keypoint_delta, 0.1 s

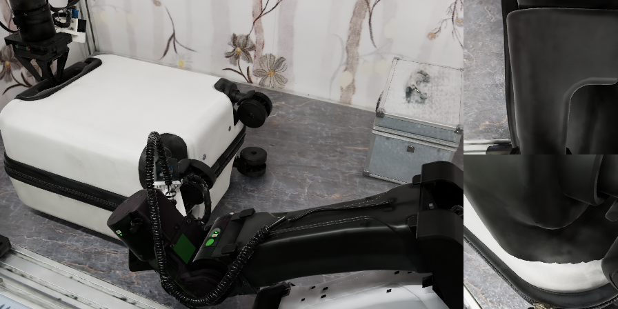R -114 522 484, -32 48 82, 95 18 27, 10. L -347 431 777, 1 100 -3, 91 -2 -41, 28. Camera 642, 0 62 79, 100 0 0

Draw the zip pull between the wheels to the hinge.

R500500500486497496512502503 L501506503485500503507499497
